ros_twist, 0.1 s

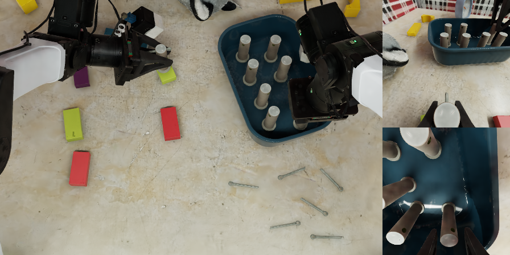R 330 -202 69, 13 2 -99, 8 -100 -1, 32. L 443 54 59, 12 -90 -41, -99 -15 4, 20. Camera -2 0 853, 36 0 -93, 0 -100 0

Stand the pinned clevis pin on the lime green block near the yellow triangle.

right_twist: {linear: {x: 0.000, y: 0.000, z: 0.000}, angular: {x: 0.00, y: 0.00, z: 0.00}}
right_gripper: {position: 0.033}
left_twist: {linear: {x: -0.008, y: 0.001, z: -0.021}, angular: {x: 0.01, y: 0.05, z: 0.01}}
left_gripper: {position: 0.000}
